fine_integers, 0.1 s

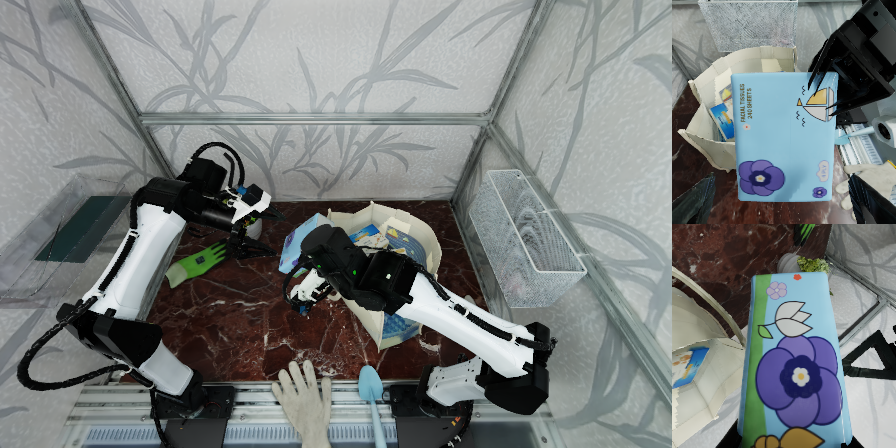R 241 -15 365, 74 41 -54, 7 74 66, 44. L 272 74 382, -6 -90 -43, -100 7 0, 95. Camera -124 -60 881, 65 -1 -76, -1 -100 0
24080,-1502,36471,4503,22120,8018,4383,27182,7366,38208,14660,-15704,9261,9460

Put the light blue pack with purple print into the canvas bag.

24508,-2334,36688,7291,21942,8839,3674,27236,10382,39803,15365,-16036,9573,9460
